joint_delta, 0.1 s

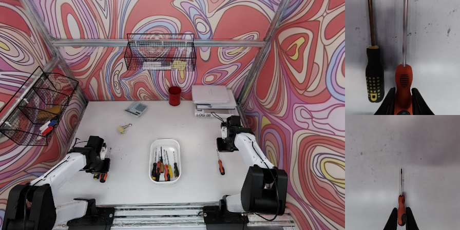R joints -6 82 57 -51 -1 -7, 290 -333 109, 25 0 -97, 0 -100 0, 11. L joints -5 71 37 -48 -2 -6, 206 290 47, 14 3 -99, 4 -100 -2, 21. Camera -122 -57 883, 64 -1 -77, -1 -100 0

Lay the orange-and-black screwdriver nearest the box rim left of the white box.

R500500500500500500501 L505516470588512531479
